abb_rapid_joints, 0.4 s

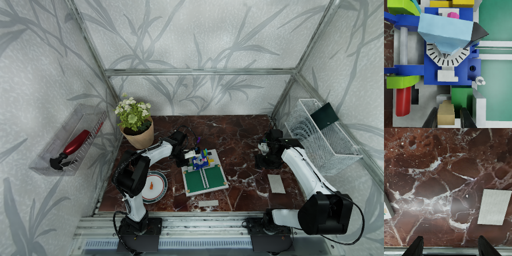R joints 1 76 64 -70 0 0, 244 -304 153, 14 0 -99, 0 -100 0, 60. L joints -26 105 68 -36 18 47, 316 85 63, 8 -41 -91, -97 -23 1, 25. Camera -125 54 902, 64 0 -77, 0 -100 -1
T_ROB_R: MoveAbsJ [0.7,76.1,63.9,-69.7,0.3,-0.2], vmax, fine, tool0;
T_ROB_R: g_MoveTo 59.6;
T_ROB_L: MoveAbsJ [-26.2,104.8,67.9,-36.4,17.6,47.3], vmax, fine, tool0;
T_ROB_L: g_MoveTo 24.6;

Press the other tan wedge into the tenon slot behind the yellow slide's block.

T_ROB_R: g_MoveTo 60.2;
T_ROB_L: MoveAbsJ [-26.1,104.3,68.4,-36.7,17.8,47.6], vmax, fine, tool0;
T_ROB_L: g_MoveTo 23.8;
